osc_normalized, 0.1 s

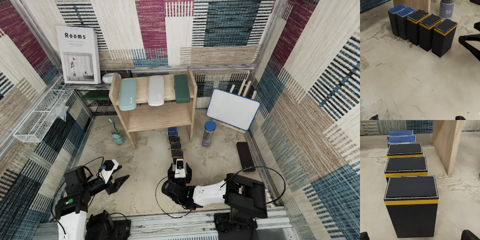R 254 -45 115, 96 -1 -26, -2 -100 -2, 75. L 196 218 210, 60 -67 -43, -75 -66 -1, 60. Camera -83 -31 900, 64 -4 -77, -6 -100 0

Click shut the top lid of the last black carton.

[0.000, 0.001, -0.003, 0.000, 0.000, 0.000, -0.61, 0.000, 0.000, 0.000, 0.000, 0.000, 0.000, -0.30]
